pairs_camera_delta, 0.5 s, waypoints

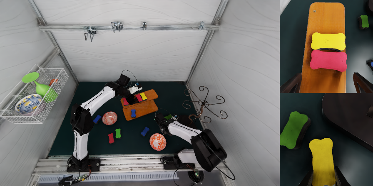R 228 267 883, 39 23 89, 73 51 -45, 30. L -37 34 882, 55 31 77, 42 69 -58, 89. Camera 879, 1 -64 -76

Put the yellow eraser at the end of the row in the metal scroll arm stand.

R: position x=+1 y=+6 z=+7 rotation rx=+1.0 ry=+0.0 rz=+0.0 grip=-13 | L: position x=+0 y=+0 z=+0 grip=+1
